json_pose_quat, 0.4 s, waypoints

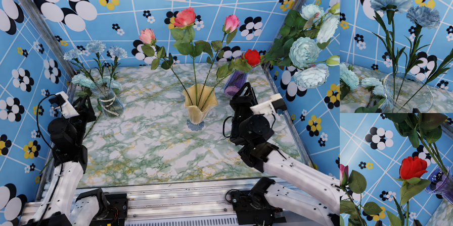R 308 -248 327, 93 -35 14, -9 -56 -83, 27. L 352 340 259, 100 -1 -1, 0 -94 33, 28. Camera -88 29 827, 53 -1 -85, -5 -100 -2
{"right": {"position": [0.308, -0.248, 0.327], "rotation": [0.233, -0.513, 0.408, -0.718], "gripper": 0.027}, "left": {"position": [0.352, 0.340, 0.259], "rotation": [0.122, 0.702, 0.117, 0.692], "gripper": 0.028}}

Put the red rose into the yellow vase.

{"right": {"position": [0.347, -0.259, 0.282], "rotation": [0.435, -0.558, 0.269, -0.654], "gripper": 0.028}}
